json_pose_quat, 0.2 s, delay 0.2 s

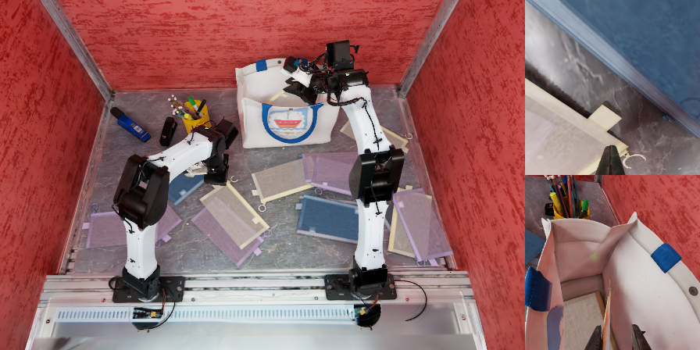R 540 -110 254, 41 74 -53, 91 -30 29, 23. L 338 114 35, 0 0 -100, 100 -9 0, 0. Camera -142 -30 982, 47 0 -88, -1 -100 -1
{"right": {"position": [0.540, -0.110, 0.254], "rotation": [0.172, -0.665, -0.566, -0.455], "gripper": 0.023}, "left": {"position": [0.338, 0.114, 0.035], "rotation": [0.001, -0.739, -0.674, -0.001], "gripper": 0.000}}

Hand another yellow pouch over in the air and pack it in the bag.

{"right": {"position": [0.518, -0.147, 0.280], "gripper": 0.034}, "left": {"position": [0.339, 0.110, 0.021], "rotation": [-0.002, -0.739, -0.674, -0.001]}}
